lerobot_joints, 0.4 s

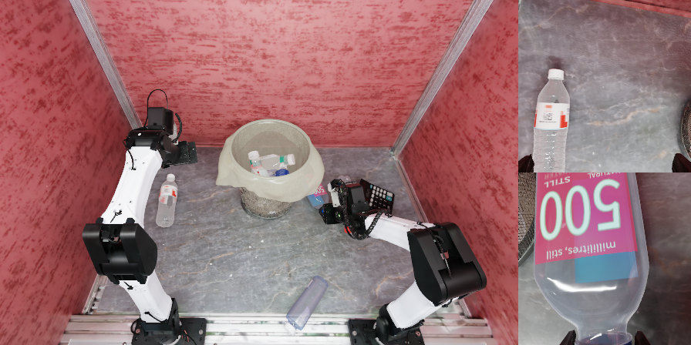R joints 14 95 44 0 -9 9, 379 -188 54, 58 29 -76, 21 -96 -20, 31. L joints 1 102 105 -59 -2 -9, 451 314 255, 55 3 -83, 15 -99 6, 89. Camera -112 55 880, 63 0 -78, 1 -100 0
{"right_j1.pos": 14.3, "right_j2.pos": 94.5, "right_j3.pos": 44.2, "right_j4.pos": 0.3, "right_j5.pos": -9.1, "right_j6.pos": 8.8, "right_grip.pos": 35, "left_j1.pos": 0.8, "left_j2.pos": 102.0, "left_j3.pos": 105.1, "left_j4.pos": -58.9, "left_j5.pos": -1.6, "left_j6.pos": -8.6, "left_grip.pos": 99}

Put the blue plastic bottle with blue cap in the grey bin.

{"right_j1.pos": 9.7, "right_j2.pos": 88.7, "right_j3.pos": 50.6, "right_j4.pos": -6.6, "right_j5.pos": -9.8, "right_j6.pos": 9.7, "right_grip.pos": 0, "left_j1.pos": 5.2, "left_j2.pos": 104.0, "left_j3.pos": 100.3, "left_j4.pos": -59.1, "left_j5.pos": 2.0, "left_j6.pos": -3.3, "left_grip.pos": 100}
